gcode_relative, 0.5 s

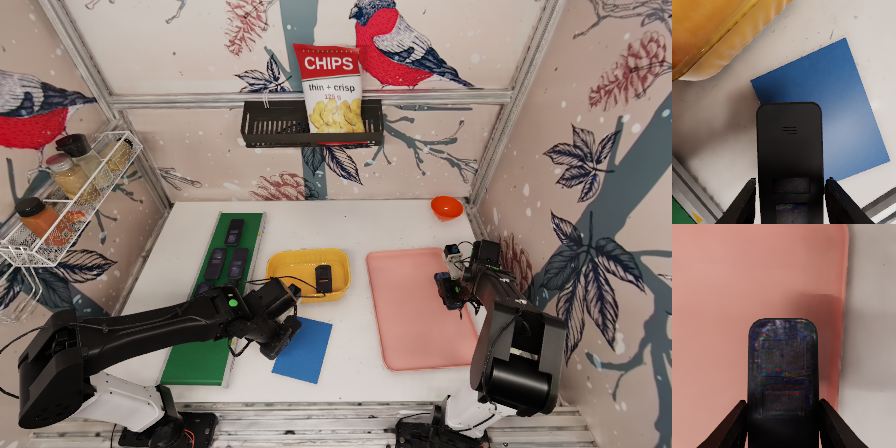R 346 -373 66, 44 8 -89, 20 -98 2, 46. L 193 77 88, 26 -17 -95, -55 -83 0, 46. Camera -131 -86 847, 68 4 -74, 4 -100 -1

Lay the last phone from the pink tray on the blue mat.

T1 G91 G1 X-1.0 Y0.8 Z0.2 A0.1 B-0.2 C-0.1 S35.6
T2 G91 G1 X0.2 Y0.9 Z-0.3 A0.0 B0.1 C-0.2 S35.3
